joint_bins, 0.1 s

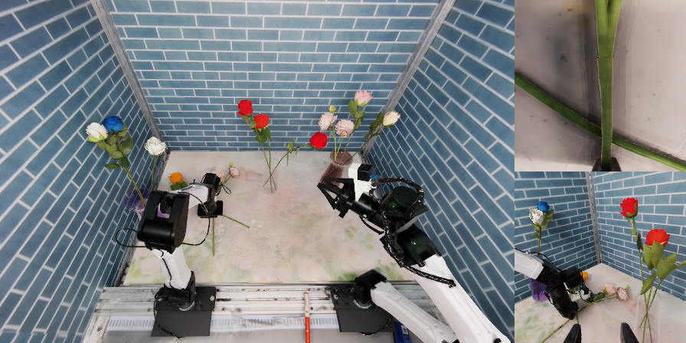R joints 23 38 48 -9 -27 5, 219 -132 398, 65 76 0, 76 -64 -9, 28. L joints -9 104 58 -36 -1 -12, 331 254 16, 15 0 -99, 4 -100 0, 4. Camera -145 73 876, 65 -2 -76, -1 -100 1

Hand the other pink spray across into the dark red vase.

127 131 128 133 123 137 76 128 123 135 116 128 128 0
